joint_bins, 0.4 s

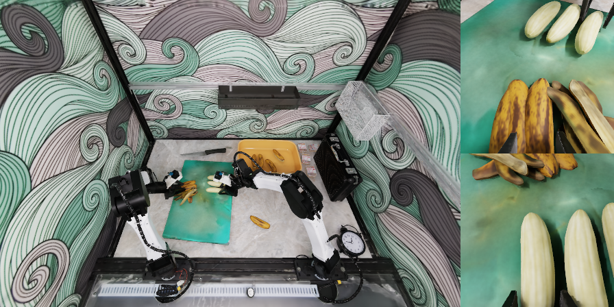R joints 40 129 85 -10 -33 -31, 354 105 30, 5 74 -67, 99 -12 -6, 33. L joints 24 117 65 -39 57 90, 366 308 37, 33 -78 -54, -92 -39 0, 30. Camera -134 62 892, 65 0 -76, 0 -100 0

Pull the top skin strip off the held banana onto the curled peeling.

127 115 144 99 127 127 109 128 116 137 105 129 128 83
